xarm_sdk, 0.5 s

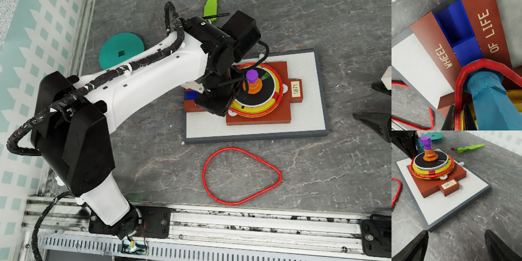R 259 -216 111, 47 75 -47, 84 -54 -1, 71. L 272 83 79, 0 0 -100, 90 -44 0, 6. Camera -1 3 712, 31 21 -93, 7 -98 -20
right.set_servo_cartesian([258.6, -215.5, 111.0, -178.6, -61.9, 56.2])
right.set_gripper_position(650)
left.set_servo_cartesian([271.6, 83.0, 79.4, 179.8, -0.2, 64.0])
left.set_gripper_position(55)

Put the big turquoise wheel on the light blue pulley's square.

right.set_servo_cartesian([258.7, -215.5, 111.3, -178.6, -61.9, 56.2])
right.set_gripper_position(656)
left.set_servo_cartesian([272.1, 83.9, 79.6, 180.4, -0.5, 64.0])
left.set_gripper_position(192)
